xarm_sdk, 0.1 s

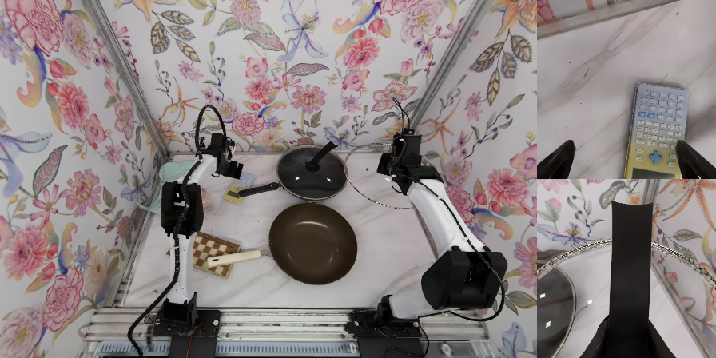R 433 -367 278, 73 -34 -60, -39 -92 5, 33. L 566 227 88, 49 -11 -86, -25 -97 -2, 94. Camera -129 43 885, 63 1 -77, 1 -100 -1
right.set_servo_cartesian([432.8, -367.4, 277.7, 175.3, -53.2, -19.1])
right.set_gripper_position(298)
left.set_servo_cartesian([566.3, 226.7, 88.3, -178.9, -30.4, -15.2])
left.set_gripper_position(842)

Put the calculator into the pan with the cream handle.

right.set_gripper_position(0)
left.set_servo_cartesian([554.6, 208.2, 86.6, -180.2, -26.5, -19.3])
left.set_gripper_position(850)
